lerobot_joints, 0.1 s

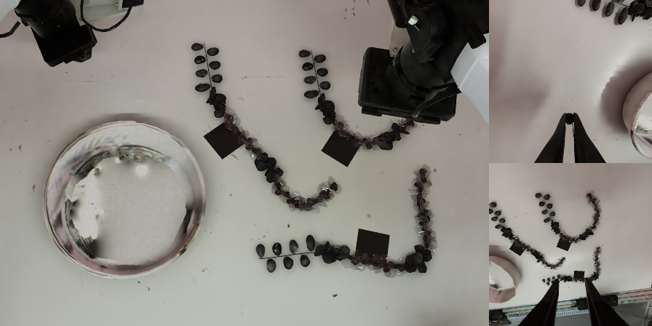R joints 15 97 91 -77 3 24, 321 -234 169, 11 -3 -99, -19 -98 0, 36. L joints -16 134 120 -70 11 51, 456 150 69, 5 -21 -98, -92 -39 3, 9. Camera 1 2 853, 34 -8 -94, -4 -100 7
{"right_j1.pos": 14.6, "right_j2.pos": 97.4, "right_j3.pos": 91.0, "right_j4.pos": -77.1, "right_j5.pos": 2.6, "right_j6.pos": 24.2, "right_grip.pos": 39, "left_j1.pos": -16.0, "left_j2.pos": 133.8, "left_j3.pos": 120.3, "left_j4.pos": -70.5, "left_j5.pos": 11.0, "left_j6.pos": 51.4, "left_grip.pos": 10}

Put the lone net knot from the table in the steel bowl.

{"right_j1.pos": 14.6, "right_j2.pos": 97.4, "right_j3.pos": 91.0, "right_j4.pos": -77.1, "right_j5.pos": 2.6, "right_j6.pos": 24.2, "right_grip.pos": 39, "left_j1.pos": -17.2, "left_j2.pos": 126.4, "left_j3.pos": 112.5, "left_j4.pos": -68.3, "left_j5.pos": 12.5, "left_j6.pos": 38.3, "left_grip.pos": 0}
